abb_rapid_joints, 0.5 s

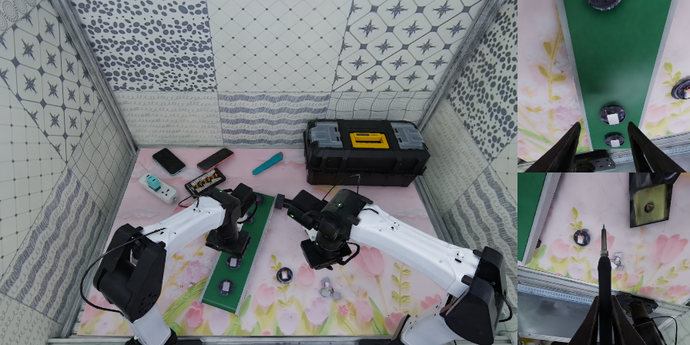R joints 48 90 82 -81 2 31, 181 -99 173, 1 0 -100, 31 -95 1, 14. L joints -34 97 70 -63 -2 -13, 253 140 85, -1 1 -100, -35 -94 0, 61. Camera -111 59 887, 64 0 -77, 0 -100 0
T_ROB_R: MoveAbsJ [48.4,89.6,81.6,-81.4,1.9,30.5], vmax, fine, tool0;
T_ROB_R: g_MoveTo 14.0;
T_ROB_L: MoveAbsJ [-34.3,97.5,70.3,-62.9,-1.8,-13.0], vmax, fine, tool0;
T_ROB_L: g_MoveTo 60.6;

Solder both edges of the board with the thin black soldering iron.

T_ROB_R: MoveAbsJ [31.0,85.8,82.5,-83.5,1.8,12.8], vmax, fine, tool0;
T_ROB_R: g_MoveTo 0.0;
T_ROB_L: g_MoveTo 59.7;
